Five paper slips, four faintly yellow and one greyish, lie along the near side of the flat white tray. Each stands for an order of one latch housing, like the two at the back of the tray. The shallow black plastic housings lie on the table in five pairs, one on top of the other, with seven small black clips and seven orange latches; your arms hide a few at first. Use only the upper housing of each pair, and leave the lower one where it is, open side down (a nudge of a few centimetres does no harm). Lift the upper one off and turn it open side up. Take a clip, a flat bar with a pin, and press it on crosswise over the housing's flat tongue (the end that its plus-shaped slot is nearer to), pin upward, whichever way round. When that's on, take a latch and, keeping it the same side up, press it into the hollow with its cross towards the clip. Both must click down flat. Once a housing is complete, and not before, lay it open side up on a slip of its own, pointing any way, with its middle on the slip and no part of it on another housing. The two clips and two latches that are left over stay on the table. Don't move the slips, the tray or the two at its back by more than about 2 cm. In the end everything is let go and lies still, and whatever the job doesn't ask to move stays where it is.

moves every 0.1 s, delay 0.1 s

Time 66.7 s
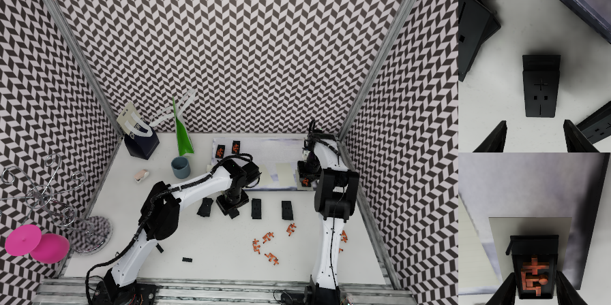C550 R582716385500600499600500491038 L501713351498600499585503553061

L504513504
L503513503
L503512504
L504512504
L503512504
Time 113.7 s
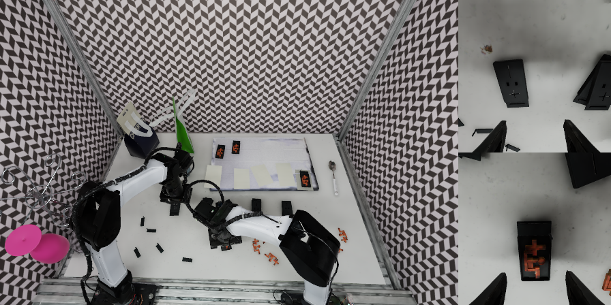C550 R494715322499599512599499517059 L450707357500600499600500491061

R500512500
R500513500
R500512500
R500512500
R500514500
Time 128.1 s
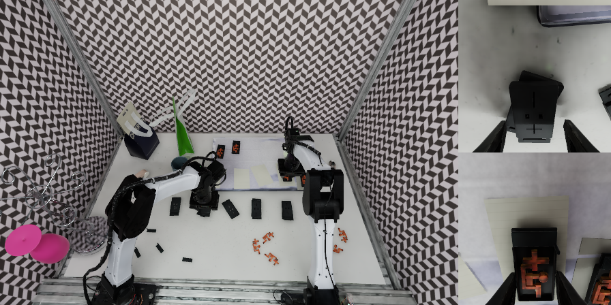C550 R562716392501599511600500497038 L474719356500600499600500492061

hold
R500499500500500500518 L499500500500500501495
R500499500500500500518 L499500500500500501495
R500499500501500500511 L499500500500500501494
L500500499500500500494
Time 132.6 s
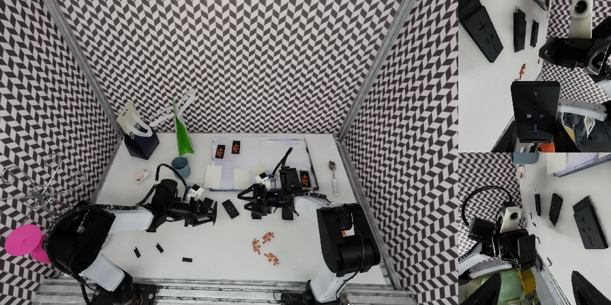C550 R508693349405531510530595492071 L486696339597525494526404509038

R467472489506497527500 L506462498510503475500
R464478488504497523500 L503463497511504481500
R464484488503497519500 L502465496512504486500
R471486491503498515500 L501471495512504490500
R477485498504500510500 L500479494509504493500
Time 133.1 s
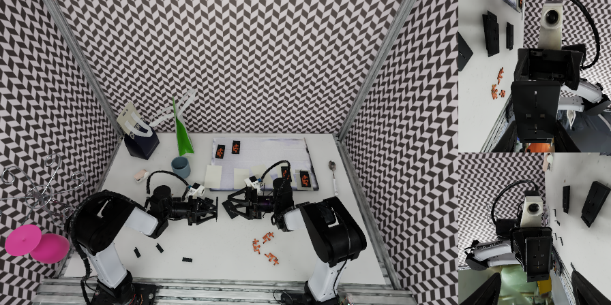C550 R497689346401508508508599493071 L487690340600506496507401509038

R485488505505502507500 L500484494508504495500
R486494506503502504500 L500487493507504496500
R486500506502502502500 L500489495506503496500
R486503506 L500491496505502497500
R489504507 L500494498504501498500
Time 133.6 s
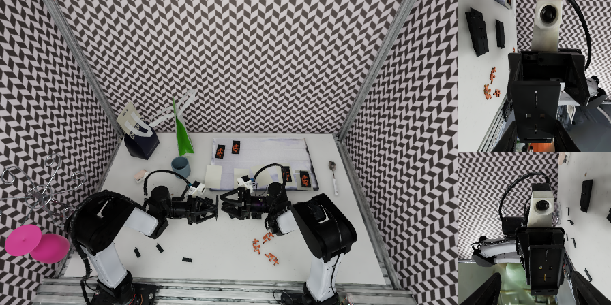C550 R491684344400501507501600497071 L488687339600502494502400504038

R489506507 L500497499
R489507507
R489507506
R492507506
R494507506
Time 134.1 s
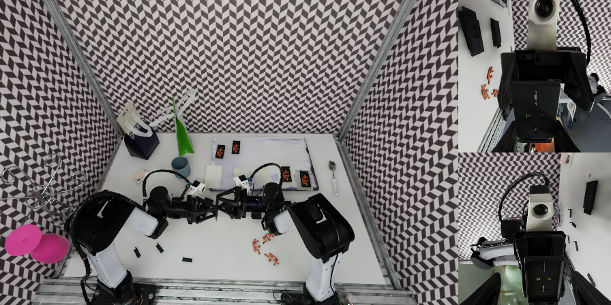C550 R488683345400501508501600498071 L488686338600501493501400502038

R496508506
R496508506
R496508505
R496508505
R496507504
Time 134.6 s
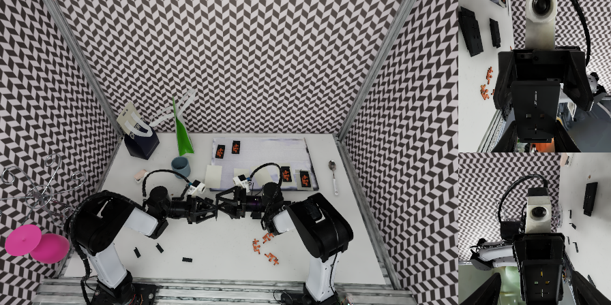C550 R488684346400501508501600497071 L488686338600501493501400501038

R498502502
R499498501
R500497501
hold
hold
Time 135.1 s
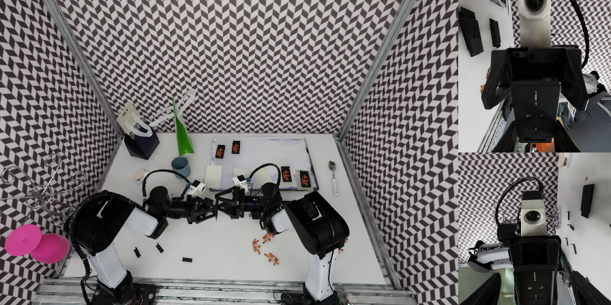C550 R487685346400501509501600497071 L488686338600501493501400501038

hold
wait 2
R500501500500499500495
R500501500500499500495
R500501499500499500494
R500501499499500500494
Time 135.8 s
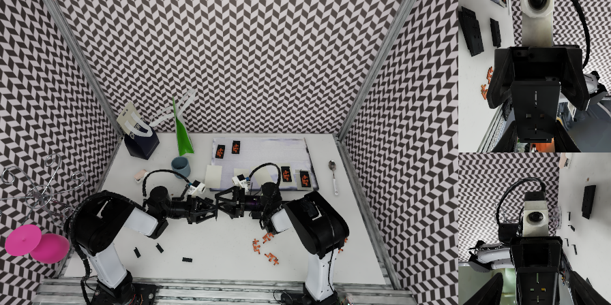C550 R487685347400501509501600498066 L488686338600501493501400502038

R500501499499500500494
R500501499500500500494
R500502499500500500494
R500502499500500500494
R500501499500500500494
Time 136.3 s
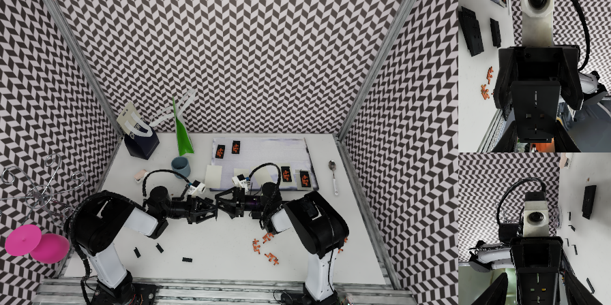C550 R487685347400501509500600498056 L488686338600501493501400502038

R500501499500500500494
R500501499499500500494
R501501499499500500494
R501501499499500499494
R500501499499500499494
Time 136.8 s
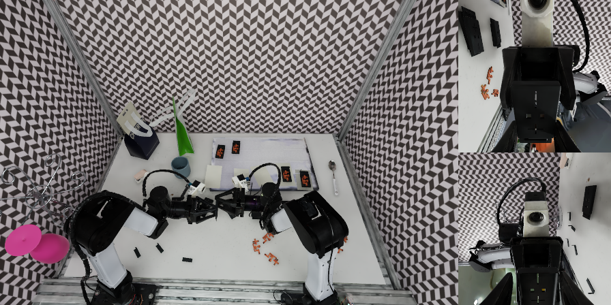C550 R487685347400500509500600498045 L488686338600501493501400502038

R500501499500500499494
R500501499500500500494
R500500499501500500494
R500499499501500500494
R500499499501500500495
